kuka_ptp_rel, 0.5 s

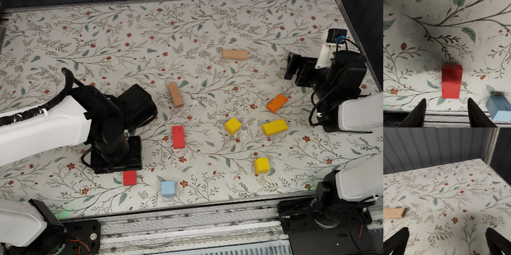R joints -9 85 19 48 -4 5, 376 -348 101, 94 -6 -34, -11 -99 -12, 96. L joints -49 81 49 -58 0 -50, 140 143 56, -1 1 -100, 1 -100 -2, 54. Camera -114 11 708, 46 -5 -88, -10 -100 0

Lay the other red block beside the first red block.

L: PTP_REL {A1 -0.02, A2 1.42, A3 -2.96, A4 4.52, A5 -0.03, A6 0.01}
L: GRIP(53.9)
